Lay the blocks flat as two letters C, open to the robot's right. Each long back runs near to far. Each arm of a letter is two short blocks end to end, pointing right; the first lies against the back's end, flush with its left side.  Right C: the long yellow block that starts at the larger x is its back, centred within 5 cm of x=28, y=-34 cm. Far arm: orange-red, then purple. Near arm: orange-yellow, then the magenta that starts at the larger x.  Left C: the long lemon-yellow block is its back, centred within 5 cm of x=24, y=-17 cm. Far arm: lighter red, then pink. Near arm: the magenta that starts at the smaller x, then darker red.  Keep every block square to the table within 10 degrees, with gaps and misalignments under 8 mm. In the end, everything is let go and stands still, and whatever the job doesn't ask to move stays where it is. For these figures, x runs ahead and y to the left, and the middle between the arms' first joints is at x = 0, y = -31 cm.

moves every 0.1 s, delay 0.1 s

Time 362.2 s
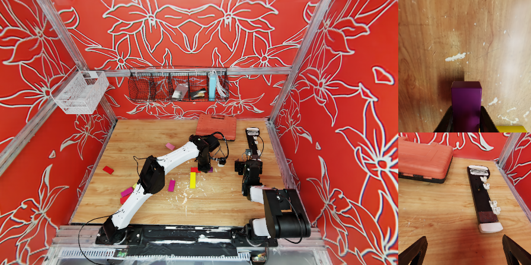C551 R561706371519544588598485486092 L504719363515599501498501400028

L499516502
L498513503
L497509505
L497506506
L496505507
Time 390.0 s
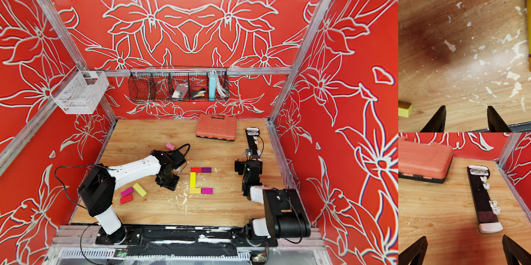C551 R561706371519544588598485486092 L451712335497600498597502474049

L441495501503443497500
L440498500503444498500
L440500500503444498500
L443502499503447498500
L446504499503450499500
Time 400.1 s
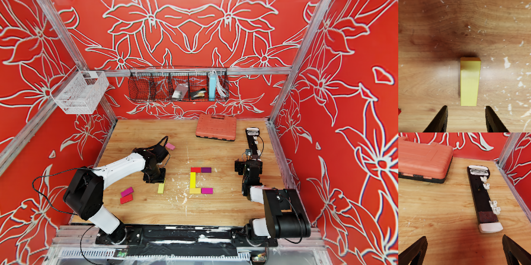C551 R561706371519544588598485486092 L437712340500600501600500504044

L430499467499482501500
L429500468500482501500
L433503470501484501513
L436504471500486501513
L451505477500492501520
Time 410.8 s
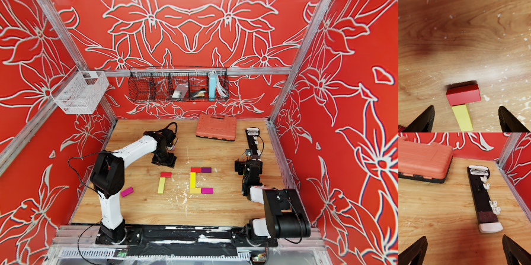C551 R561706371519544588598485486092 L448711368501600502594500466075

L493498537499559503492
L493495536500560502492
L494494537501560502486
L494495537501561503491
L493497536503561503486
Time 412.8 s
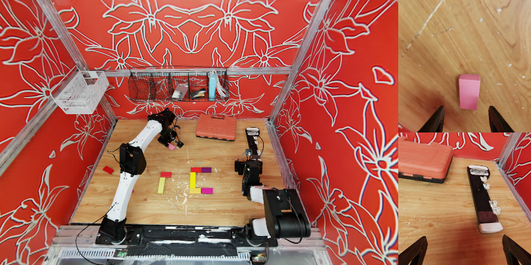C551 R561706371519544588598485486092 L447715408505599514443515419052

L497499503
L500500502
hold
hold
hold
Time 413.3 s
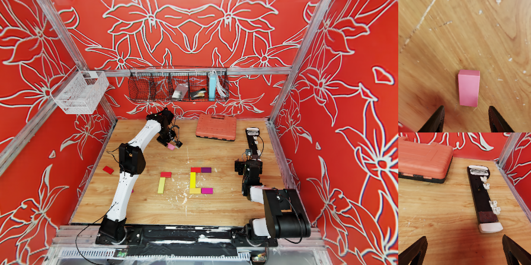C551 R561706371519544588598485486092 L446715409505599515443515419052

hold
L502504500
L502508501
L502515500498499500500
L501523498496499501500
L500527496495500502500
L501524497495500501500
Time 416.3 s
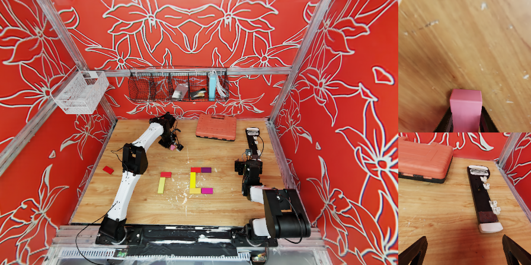C551 R561706371519544588598485486092 L446725409504599511443511419029

L505463485501494500490
L508453473499490500490
L516448452497483500490
L523449439497478500490
L525462428496473501490
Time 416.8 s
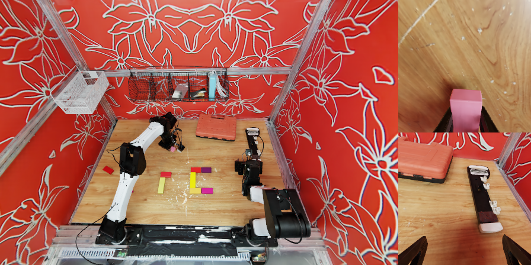C551 R561706371519544588598485486092 L450716395502600504452504412029

L526473428498469502490
L525485432500467502490
L524491436502466502490
L520495451505470501490
L517497465507474500490
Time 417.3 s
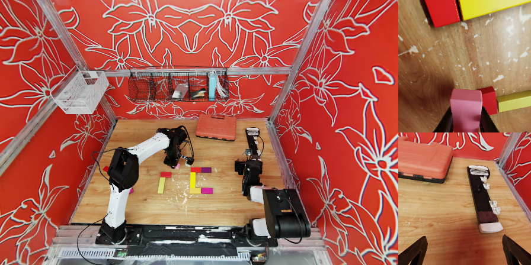C551 R561706371519544588598485486092 L461714359496600494483494402029

L511500487508480499490
L505502501508485499490
L503503510508490498490
L502503510507495499490
L502500510506497499490
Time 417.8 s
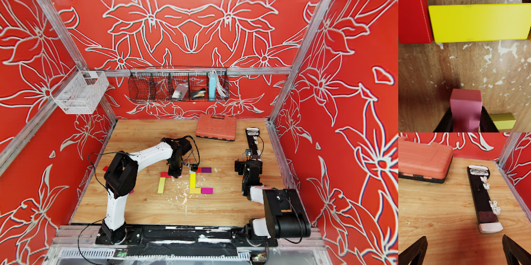C551 R561706371519544588598485486092 L462718355496600496497496400029

L501498510506498499490
L501496509505499500490
L499496507504499501490
L500494507504499501490
L499494507504499501490
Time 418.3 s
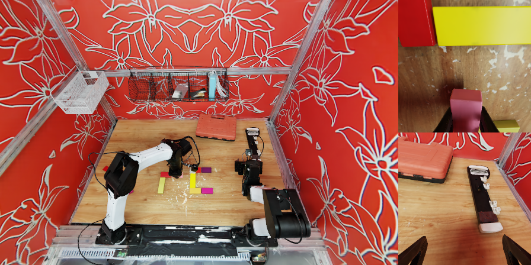C551 R561706371519544588598485486092 L463719355497600497498497400029

L499494507504499501490
L499494507504499501490
L500494507504499500490
L500494506504500500490
L501494505503500500490
L501494504
L502495503
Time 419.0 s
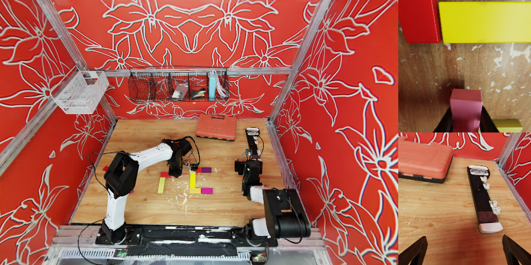C551 R561706371519544588598485486092 L462719356496600500498500400029

L501495502
L501497500
L501497500
hold
hold
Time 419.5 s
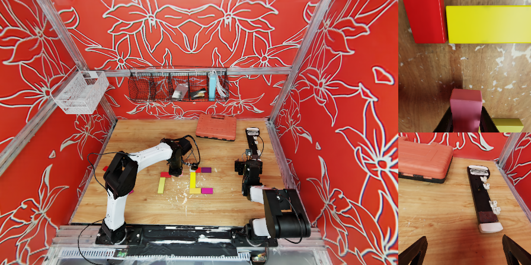C551 R561706371519544588598485486092 L463718357497600501498501400029

hold
hold
L499501498
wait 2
L500504499
L500507500500499499490
L500512500
L500516500
L499518499
L499518499
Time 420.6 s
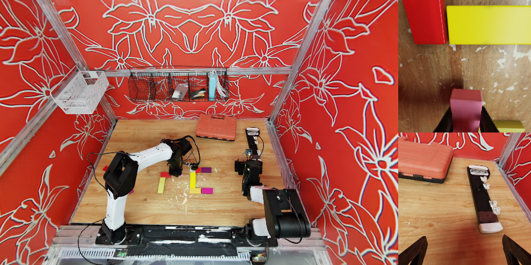C551 R561706371519544588598485486092 L463719357497600502499501400029

L498517499
L496516500
L495515501
L494514501
L494513501
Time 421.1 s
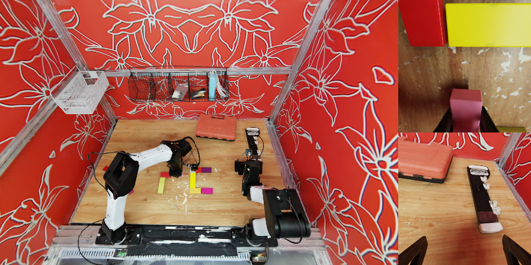C551 R561706371519544588598485486092 L463721358498600503499503400029

L494512500
L495512499497501501490
L495512498497501501490
L496512498497501501490
L496512498497501501490
L496512498497501501490
L497511497498501501490
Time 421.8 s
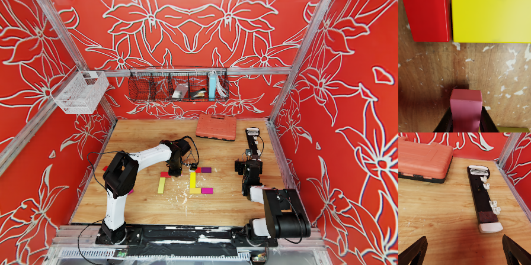C551 R561706371519544588598485486092 L462721358498600502500502400029

L498510497
L500506498
L501502500
hold
hold
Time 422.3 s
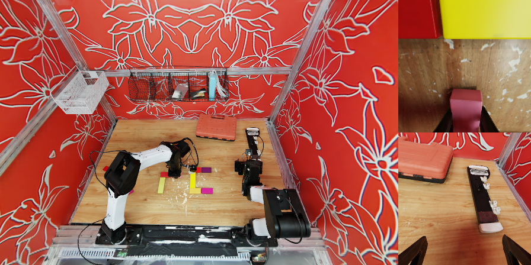C551 R561706371519544588598485486092 L461724357497600501499500400029

hold
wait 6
L501498501500500500516
L501498501500500500516
L501493501500500500513
L500490500
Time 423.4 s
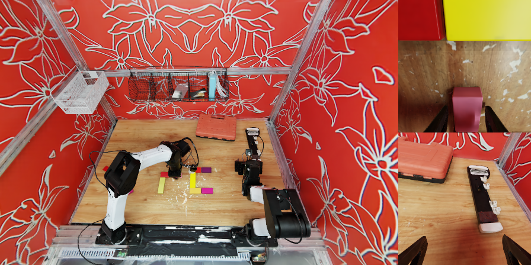C551 R561706371519544588598485486092 L461724358497600501499501400043

L499480499
L498471497
L496465496
L494463494
L480469489500495500500
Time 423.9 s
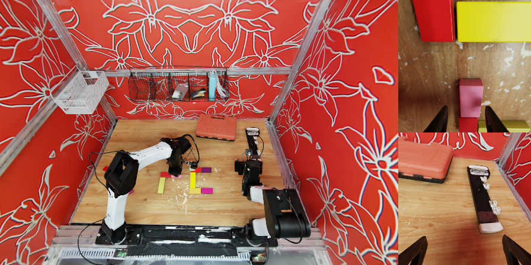C551 R561706371519544588598485486092 L462717359497600500499500400043

L467474485500492500500
L445482477500485499500
L429490472500480499500
L421495469501476499500
L423496473503475498500
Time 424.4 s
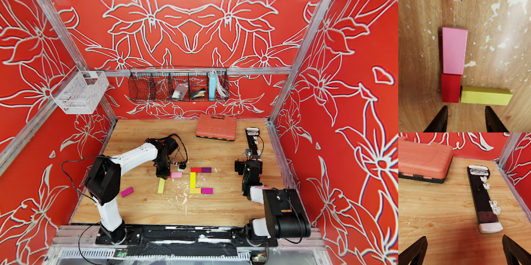C551 R561706371519544588598485486092 L437712348496600497519498402043

L425498475504475498500
L425502475504476498500
L428505474503478498505
L431507474503480498505
L448507480503487499505
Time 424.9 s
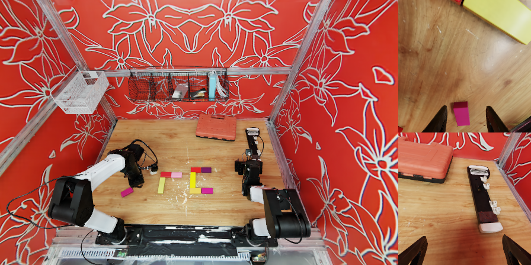C551 R561706371519544588598485486092 L409713339498600498550499413047

L463507485503492499500
L482505492502498499500
L492504496
L498502498
L500502497
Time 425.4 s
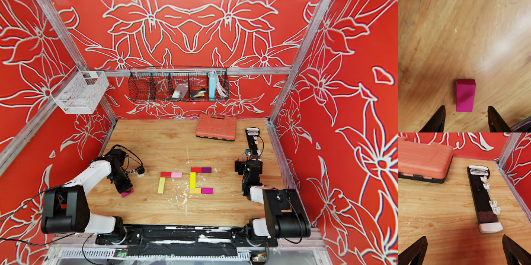C551 R561706371519544588598485486092 L399715336499600499557500418049

L500502496
L500502495
L499501495
L499500496
L499499498
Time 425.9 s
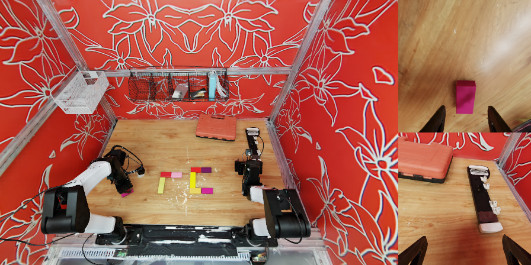C551 R561706371519544588598485486092 L399715336500600500556500417049

hold
hold
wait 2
L499504502501500501500
L499508505502500501500
L499515505
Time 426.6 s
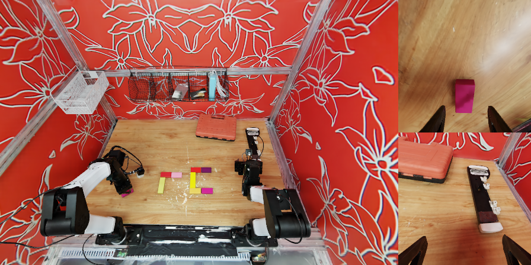C551 R561706371519544588598485486092 L399716335500600500556500417049

L499520506
L499523504
L499523502
L499517501499500500500
L499512501
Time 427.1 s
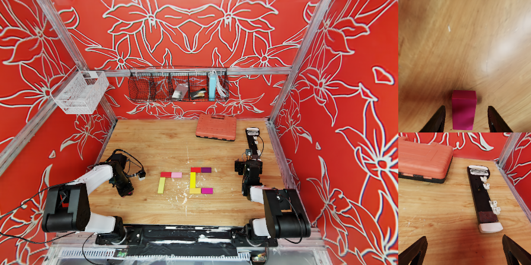C551 R561706371519544588598485486092 L399723335499600501556501417049

L499507502
L500505501
L500504500
L500504500
L500504499
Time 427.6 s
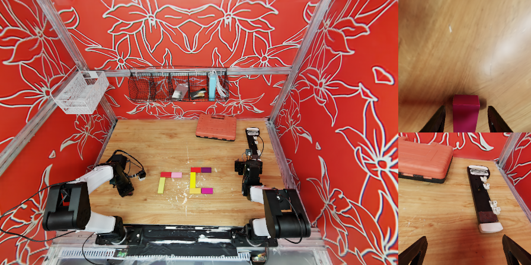C551 R561706371519544588598485486092 L399724335499600502556502417049

L500504499
L500502500
hold
hold
hold
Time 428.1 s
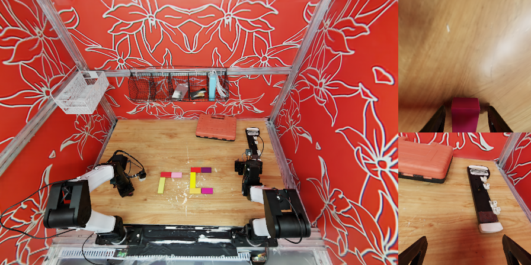C551 R561706371519544588598485486092 L399725335500600500556501417049

hold
L500499500500500500465
L500499500500500500465
L500498500500500500480
L500498500500500500487
L500493501500500500487
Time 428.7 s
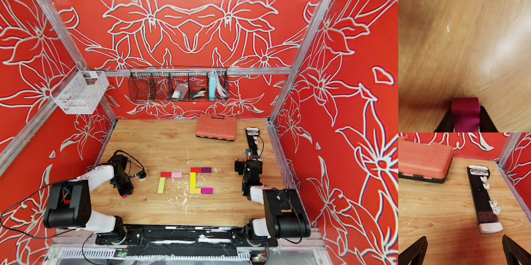C551 R561706371519544588598485486092 L399725335500600500556501417028

L500488501500500500487
L501474501
L503462502501501500490
L516455500502506501490
L529455494501510500490
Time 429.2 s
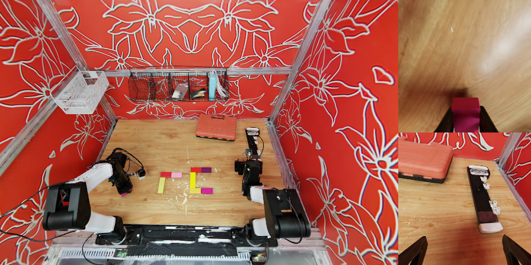C551 R561706371519544588598485486092 L401716337500600502553502415028

L551468485499517500490
L562480481498519500490
L571489480498521501490
L573491483499520500490
L574493488501519500490
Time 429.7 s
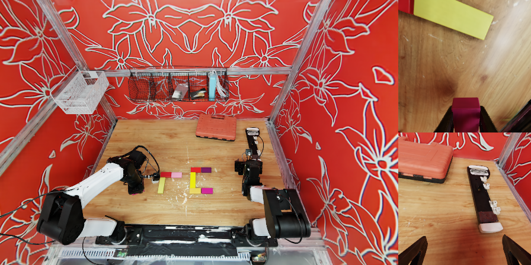C551 R561706371519544588598485486092 L425710330500600500522500403028

L573497489501518500490
L561503492501514499490
L550506496502511499490
L531508501502504498490
L519509504503501498490
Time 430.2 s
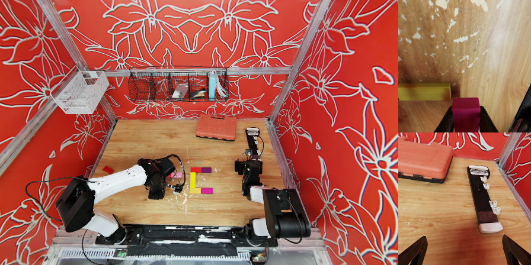C551 R561706371519544588598485486092 L448714325498600498497498400028

L511509505503499498490
L507510504503498498490
L504511502
L502509501
L503505501
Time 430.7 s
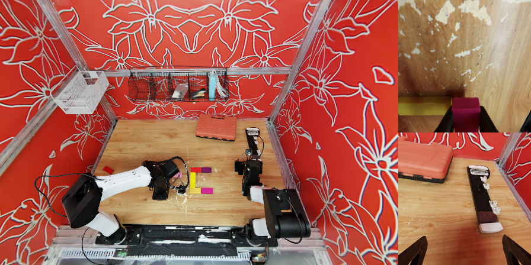C551 R561706371519544588598485486092 L449717326500600500497500400028

L503502501
L502501500
hold
hold
hold
